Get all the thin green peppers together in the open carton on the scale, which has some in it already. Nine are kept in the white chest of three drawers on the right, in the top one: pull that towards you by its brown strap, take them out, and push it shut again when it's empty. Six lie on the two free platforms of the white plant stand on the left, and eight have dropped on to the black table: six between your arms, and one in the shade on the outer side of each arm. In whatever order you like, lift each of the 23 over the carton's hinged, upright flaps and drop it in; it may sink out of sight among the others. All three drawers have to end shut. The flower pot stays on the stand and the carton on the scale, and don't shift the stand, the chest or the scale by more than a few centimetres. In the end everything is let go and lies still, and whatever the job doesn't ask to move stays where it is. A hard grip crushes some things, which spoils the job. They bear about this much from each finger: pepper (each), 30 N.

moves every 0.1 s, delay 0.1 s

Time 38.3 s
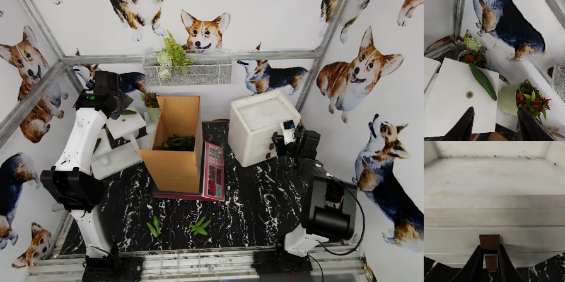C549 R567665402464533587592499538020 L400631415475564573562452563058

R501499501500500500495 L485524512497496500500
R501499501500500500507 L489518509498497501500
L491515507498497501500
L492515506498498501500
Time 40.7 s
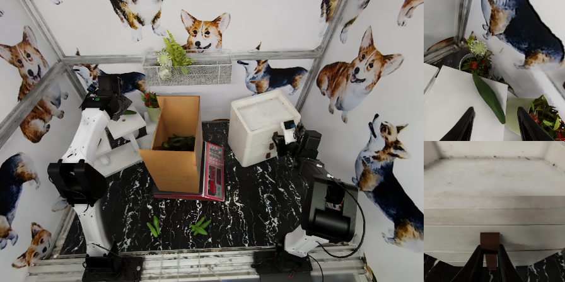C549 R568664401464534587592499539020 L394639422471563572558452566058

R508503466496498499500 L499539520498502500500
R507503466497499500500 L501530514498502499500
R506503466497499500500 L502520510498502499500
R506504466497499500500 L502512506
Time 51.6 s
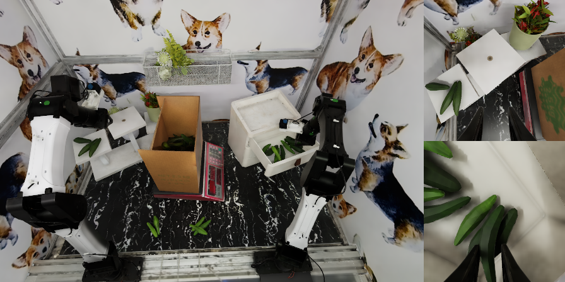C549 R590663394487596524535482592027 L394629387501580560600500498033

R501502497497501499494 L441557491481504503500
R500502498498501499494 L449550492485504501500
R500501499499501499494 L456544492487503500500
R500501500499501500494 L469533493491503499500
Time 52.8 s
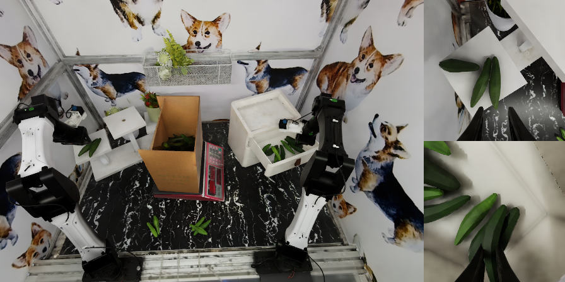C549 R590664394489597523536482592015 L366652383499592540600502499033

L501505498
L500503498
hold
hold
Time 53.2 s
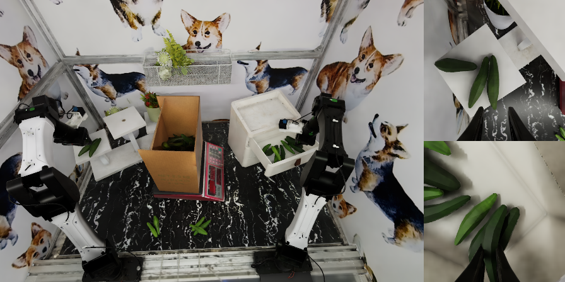C549 R590664394489597523536482592015 L366653382501592539600500498033

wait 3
R500491496500501497500 L498506505502501501500
R500482492501502495500 L496512511505501503500
R497462486504503490500 L496522513505501503500
R494444480507503487500 L497523514506500503500
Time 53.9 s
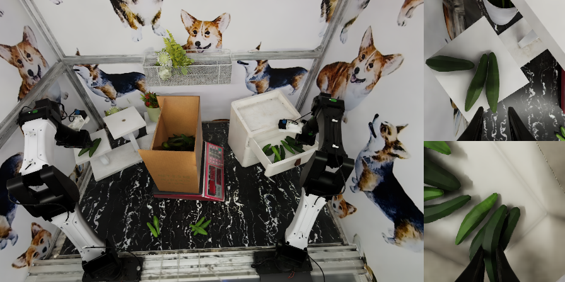C549 R590663393492597522537482591015 L366659382502593536600498497033

R479427477513502487500 L499512510506500503500
R468420478517501488500 L501504507505500503500
R452425485520501493500 L501492507506500503500
R442433493521502498500 L500488506506500503500
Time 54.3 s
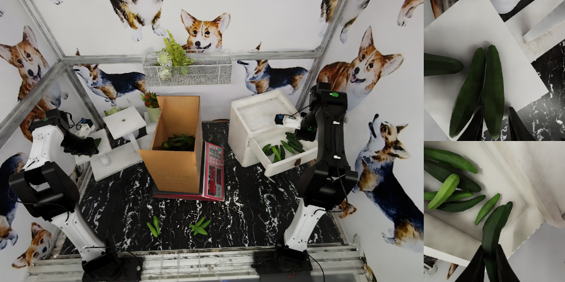C549 R579640386503593536532465588015 L366670383503594534600497497033

R436443502522502505500 L498488505505500503500
R433448508522502509500 L496489505505500503500
R432449512523502513500 L497490505505500503500
R429446515525502516500 L499492505505500503500
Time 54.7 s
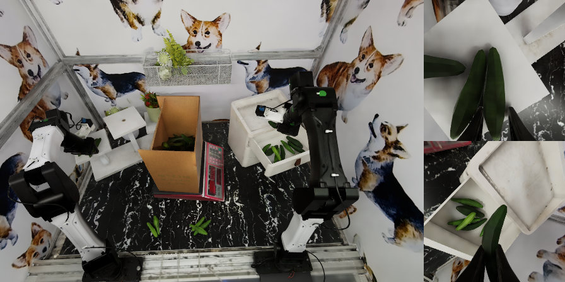C549 R559627384498587550531453583015 L366670383503594535600498497033

R428445515526502520500 L499497506504500502500
R427443515526502522500 L500502506504500502500
R426440514525502525500 L500502506503500502500
R425438515525502528500 L500502505502500502500
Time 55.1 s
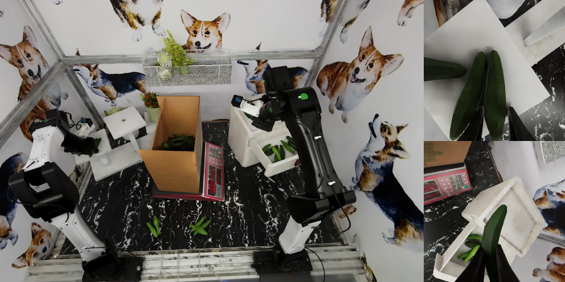C549 R533617385482575563536445575015 L365670384503593537600498497033

R425439514523502531500 L500502504501500502495
R424441515521503533500 L500502503501500502495
R423443514518503535500 L499501503501500502494
R421445514516504538500 L499502502501500502494
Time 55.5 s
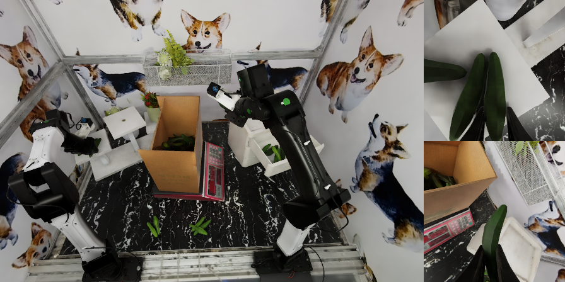C549 R508605383462558573548445568015 L365670384503592538600498497028

R421457514510505538500 L498501501500499502494
R421466513505506539500 L498501500500499502494
R431483512499507534500 L498501500499499501494
R441495512495508529500 L499501500499499501495
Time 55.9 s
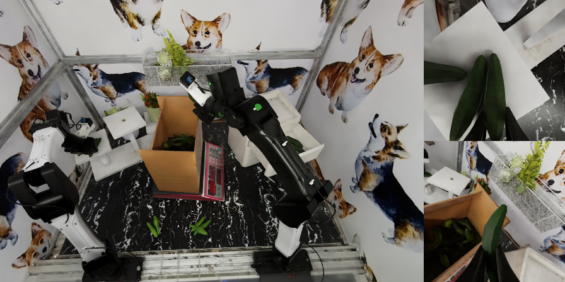C549 R479600382447542574564463567015 L365670385502592539600499497024

R458499511496507521500 L499501500499500501507
R468500510497505515500
R482492509501504511500
R490485509504503509500
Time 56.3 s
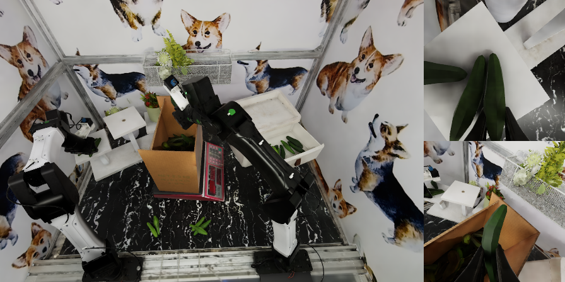C549 R469606382445543572570476568015 L365670385502592539600499497023

R494481509505503508500
R495481508506502507500
R495481508506502506500
R495483508506502506500
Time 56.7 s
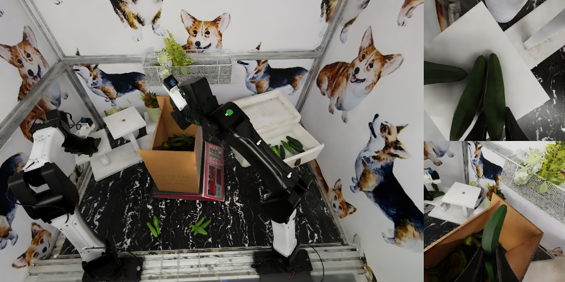C549 R468606383445542572571478567015 L365670385502592539600499497023

R495485507505502505500
R496490505503501504500
R497495503
R499498501
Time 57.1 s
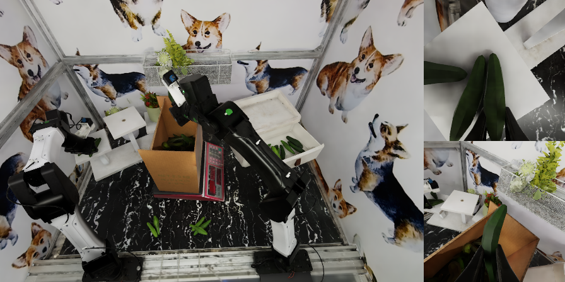C549 R467602384444537575573479565015 L365670385502592539600499497023

hold
hold
hold
R500501500500500499525
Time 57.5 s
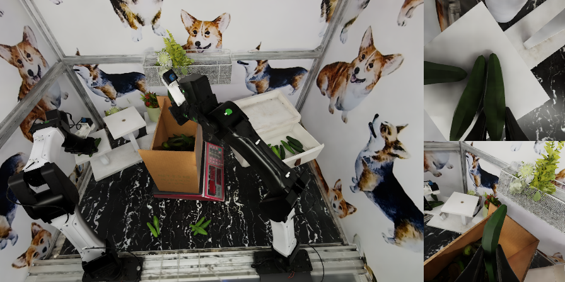C549 R467601385444536575573479565015 L365670385502592539600499497023

R500501500500500499525
R495499497502500502515
R489498495504499504500
R481511488501498502495
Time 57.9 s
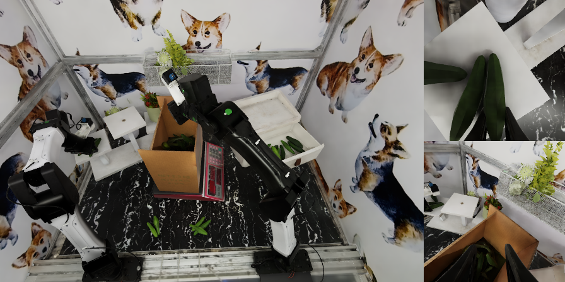C549 R465603385444535575573479565039 L365670385502592539600499497023

R480518480499498501495
R484522479495498498494
R489527482492499496494
R493526493491500495494
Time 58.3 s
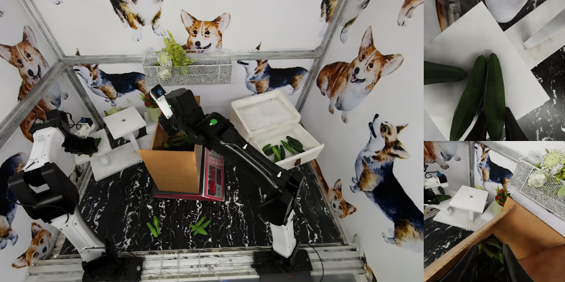C549 R457611380442540571570480568032 L365670385502592539600499497023

R493535501490501493494
R492535503492501493494
R493532500494500494494
R493522497497500497494
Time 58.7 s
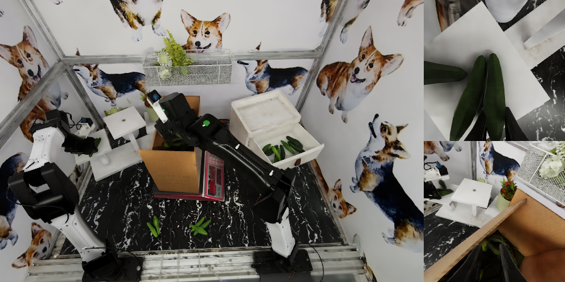C549 R454618380444546569570482569023 L365670385502592539600499497023

R491515497498501498494
R488512498499501499494
R486508499500501499494
R486504500500501499494
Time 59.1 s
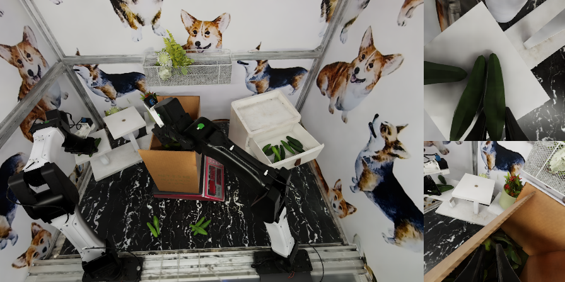C549 R451623379445548568570482569015 L365670385502592539600499497023

R487499500501500500495
R489498499501500500495
R491501499
R490502499500500499500
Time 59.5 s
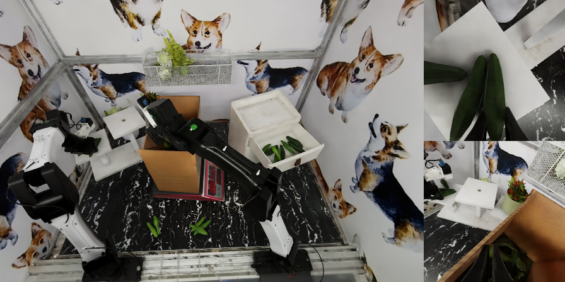C549 R446621379444546569570481569005 L365670385502592539600499497023

R490504499
R494507499
R498507498
R505505498499500498500
